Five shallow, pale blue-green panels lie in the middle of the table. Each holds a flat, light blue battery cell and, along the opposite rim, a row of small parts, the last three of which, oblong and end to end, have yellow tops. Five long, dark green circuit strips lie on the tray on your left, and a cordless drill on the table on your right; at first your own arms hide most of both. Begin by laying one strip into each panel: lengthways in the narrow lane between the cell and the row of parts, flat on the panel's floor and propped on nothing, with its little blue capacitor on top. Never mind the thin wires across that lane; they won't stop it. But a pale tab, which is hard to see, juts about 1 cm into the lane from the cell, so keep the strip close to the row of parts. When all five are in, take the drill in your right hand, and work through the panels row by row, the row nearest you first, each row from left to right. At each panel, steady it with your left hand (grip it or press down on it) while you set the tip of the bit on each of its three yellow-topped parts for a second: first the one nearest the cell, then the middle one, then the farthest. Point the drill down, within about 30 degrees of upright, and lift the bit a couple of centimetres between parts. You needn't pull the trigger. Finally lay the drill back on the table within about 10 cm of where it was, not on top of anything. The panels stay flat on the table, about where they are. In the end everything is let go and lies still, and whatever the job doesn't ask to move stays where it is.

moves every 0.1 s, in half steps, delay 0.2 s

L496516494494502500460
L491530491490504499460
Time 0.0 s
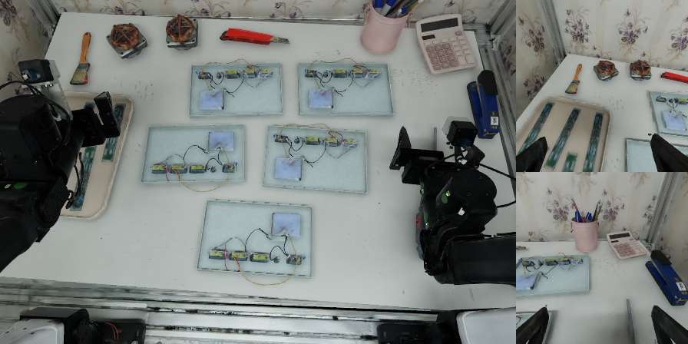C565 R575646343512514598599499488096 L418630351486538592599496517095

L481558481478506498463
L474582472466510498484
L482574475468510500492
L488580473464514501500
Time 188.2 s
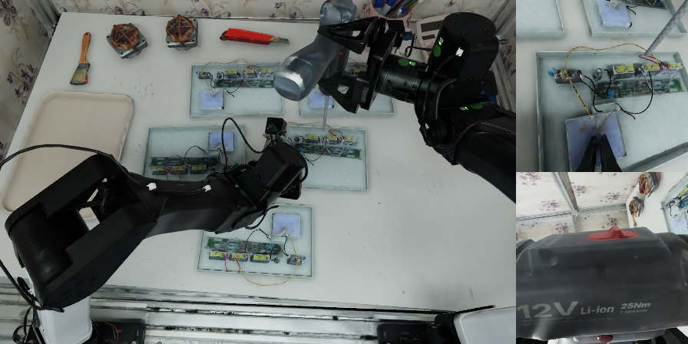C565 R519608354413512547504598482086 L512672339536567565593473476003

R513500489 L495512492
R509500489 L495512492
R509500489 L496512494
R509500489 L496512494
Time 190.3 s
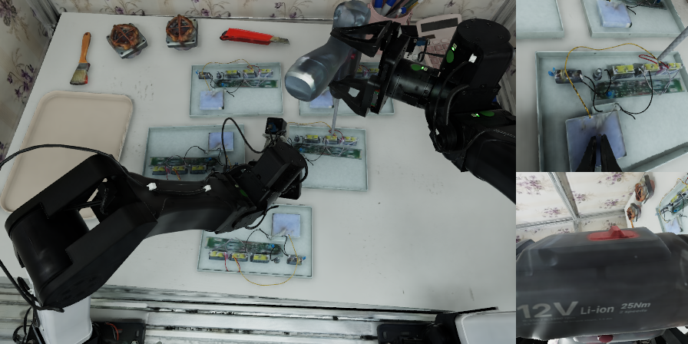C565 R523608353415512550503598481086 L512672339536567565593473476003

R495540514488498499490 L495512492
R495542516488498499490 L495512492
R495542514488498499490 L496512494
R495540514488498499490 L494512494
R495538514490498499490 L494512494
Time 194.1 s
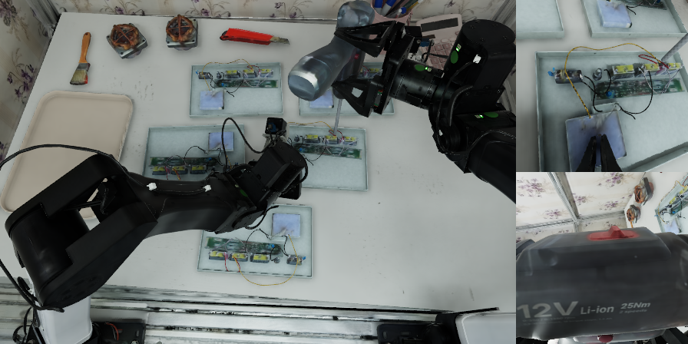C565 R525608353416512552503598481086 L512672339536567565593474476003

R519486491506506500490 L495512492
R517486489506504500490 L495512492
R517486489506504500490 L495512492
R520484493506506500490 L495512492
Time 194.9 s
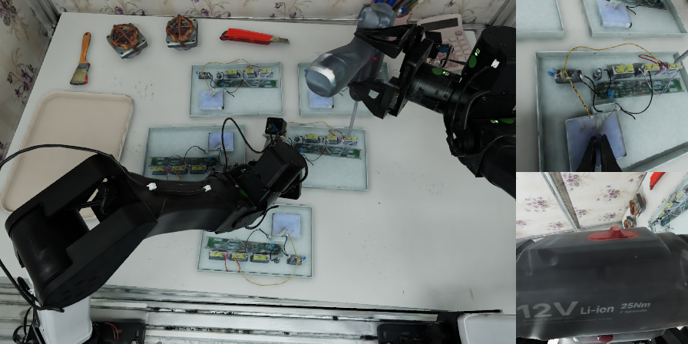C565 R532610354419513557501598479086 L512672339536567565593474476003

R501482490506500500490 L495512492
R501480490506500500490 L495514492
R501480490506500500490 L495512492
R501482492506500500490 L495512492
R502488494 L495512492
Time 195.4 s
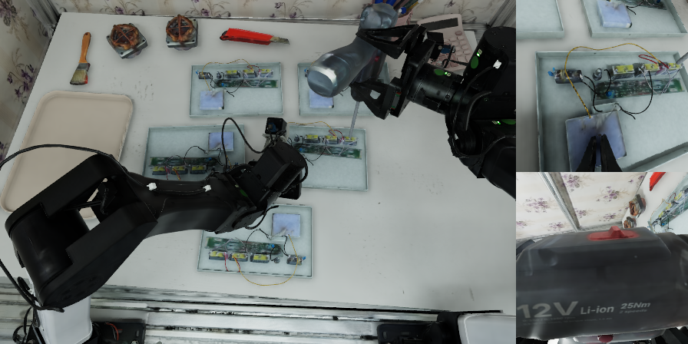C565 R533609354419513558501598479086 L512672339536567565593474476003

L496512494
L494512494
R500506502 L494512494
R500504502 L495512492
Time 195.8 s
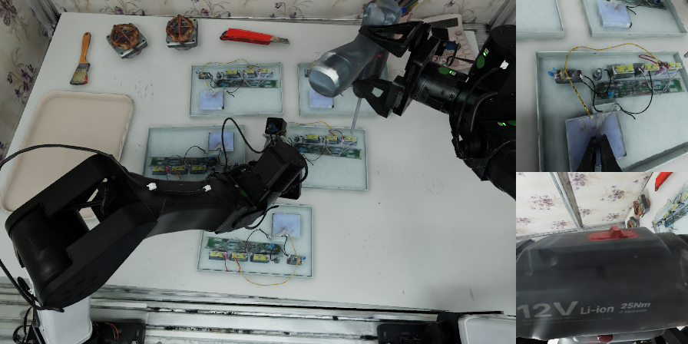C565 R533607353419512558502598482086 L512672339536567565593474476003

L495512492
L495512492
R500508504 L495512492
R499512508 L495512492
R499514510 L495512492
R499518512496500500490 L494512494
R499524512 L494512494
R499528514494500500490 L495512492
R499530516492500501490 L495512492
R499528516492500501490 L495512492
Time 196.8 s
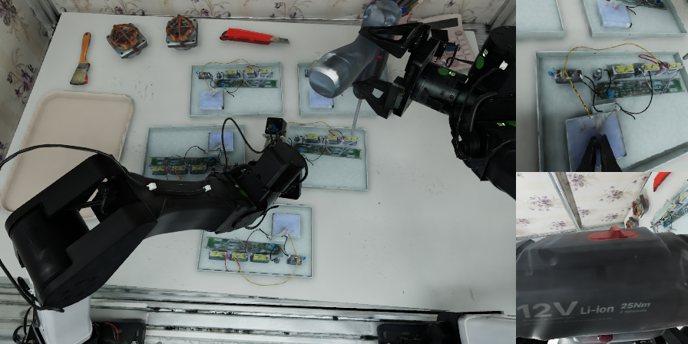C565 R533608353420512558502598481086 L512672339536567565593474476003

R499526514494500500490 L495512492
R499526514 L495512492
R499524514494500500490 L496512494
R499526514494500500490 L494512494
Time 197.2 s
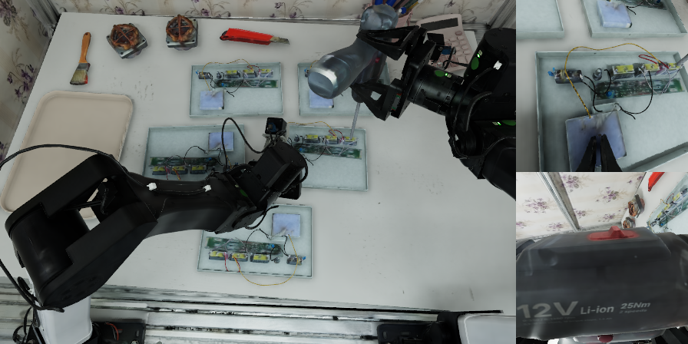C565 R533610354420514558502598479086 L512672339536567565593474476003

R499526514494500500490 L493512492
R499524514 L495512492
R499522512 L495512492496502504500
R499524512 L495512492
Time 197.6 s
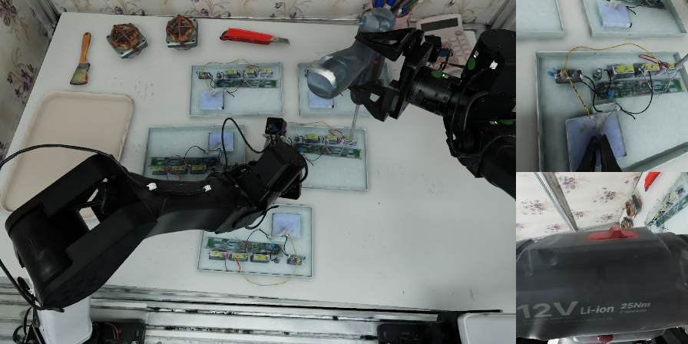C565 R533612354420515558502597477086 L512672339536567565593474476003

R500500500500500500490 L496512494
L494512494
L494512494
L495512492
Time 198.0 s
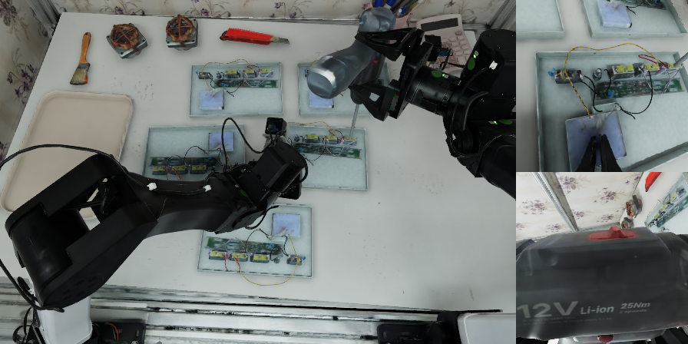C565 R533612354420515558502597478086 L512672339536567565593474476003

R500504500 L495512492496502504500
R500506502 L495512492
R500506502 L494512494
R500506502 L494512494
R500506502 L494512494
R500506502 L495512492
R500506502 L495512492
R500506502 L495512492
R500504502 L494512494
R500504502 L494512494
R500504502 L494512494
R500504502 L495512492
R501460482512500501490 L495466492496502504500
R501416464524500500490 L495418492
R502418466524500500490 L494420494
R502422472522500500490 L504424500
R501446484516500501490 L519426511507502487500
R499466492508500501490 L530422520513502483500
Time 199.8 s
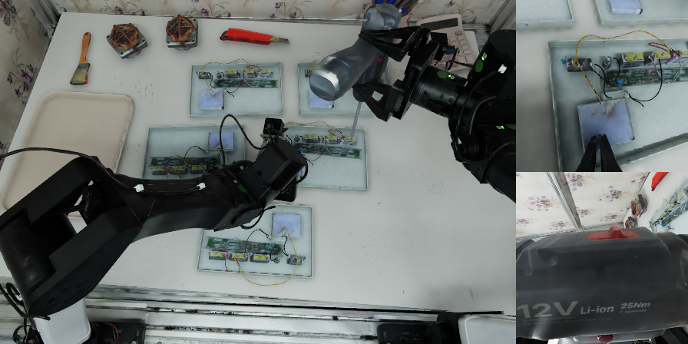C565 R533607352420511558502598483086 L508672336529574560596480478003

R500472496506500502490 L532420522515502481500
R500472496506500502490 L534420522515502481500
R492460495510498501490 L532404524514502479500
R483448493514496501490 L526400522513502483500
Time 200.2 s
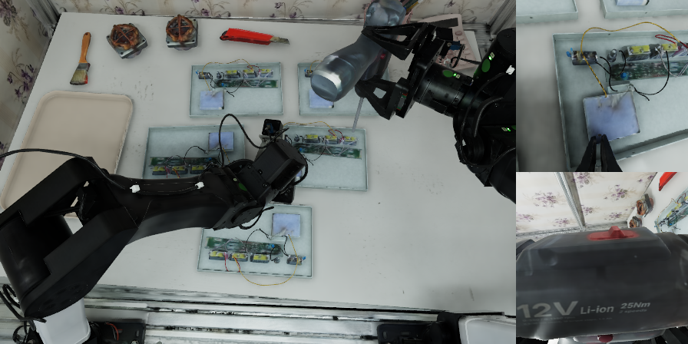C565 R533605351419510558502599485086 L507672335528576559596482478003

R463446513512490503490 L500410530507502489500
R440446532510486505490 L473430540
R437454541508484505490 L461454541
R434476551504484506490 L448474552502504502500
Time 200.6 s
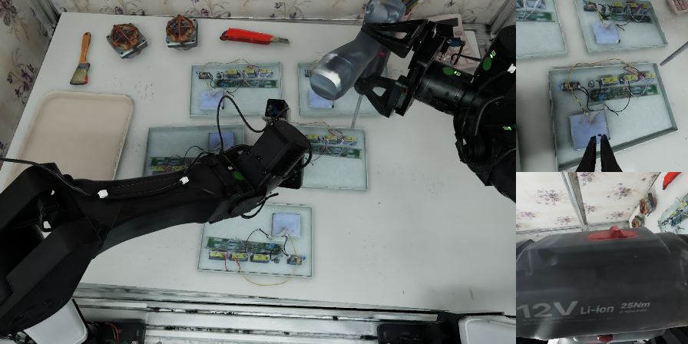C565 R531602351418508557501599488086 L511657338535569563594475476003

R436494555498486504490 L448486556502508502500
R440496553498488504490 L452492556502508500500
R434490553502488504490 L450492558504508500500
R430482551506488506490 L452492560504510498500
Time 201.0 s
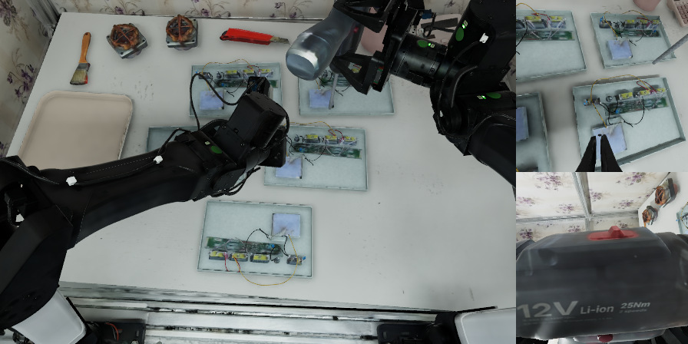C565 R521599357413506549501599490086 L502653347534570563594475478003

R435476549509488507490 L458492557506510498500
R431476549509488507490 L457496563506510498500
R429478549509488507490 L457502567508512497500
R433478547509490507490 L464508563506512498500
